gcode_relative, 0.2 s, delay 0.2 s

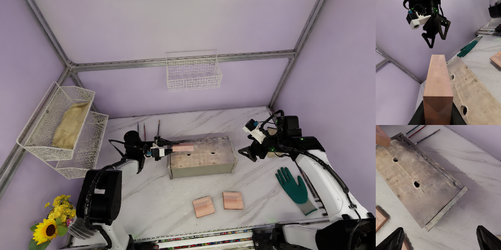R 335 -212 245, 49 56 -67, 75 -66 -1, 87. L 356 85 230, -5 -100 0, -72 4 -69, 20. Camera -50 55 882, 63 -4 -78, -8 -100 -2

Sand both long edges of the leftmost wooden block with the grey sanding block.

T1 G91 G1 X10.3 Y-19.5 Z-10.2 A0.8 B-0.9 C-3.0 S87.9
T2 G91 G1 X3.4 Y5.2 Z-1.9 A0.2 B4.3 C0.9 S0.0
